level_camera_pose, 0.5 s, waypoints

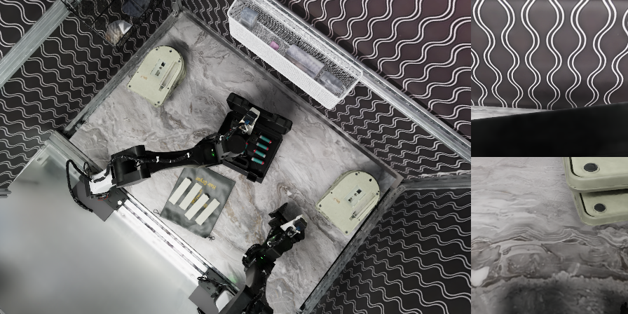R 217 1061 -82, 60 49 63, 67 10 -73, 93. L 76 940 274, 56 18 81, 82 1 -57, 0. Camera 1096, 0 99 13, 100 0 0
R554765229560549563567510427093 L519735319556518581582501443000

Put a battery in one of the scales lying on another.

L513738304564526572573507432000
